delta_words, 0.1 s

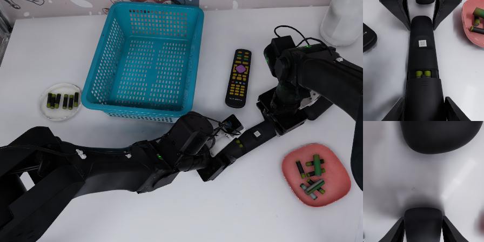R 207 708 365, 0 100 -1, 49 -1 -87, 47. L 78 697 291, 66 66 35, 48 -2 -87, 49. Camera 724, -3 88 47, 100 3 0

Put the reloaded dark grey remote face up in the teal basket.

R right 0 tipaway 0 close 46 L right 1 down 6 away 2 tipaway 0 close 10
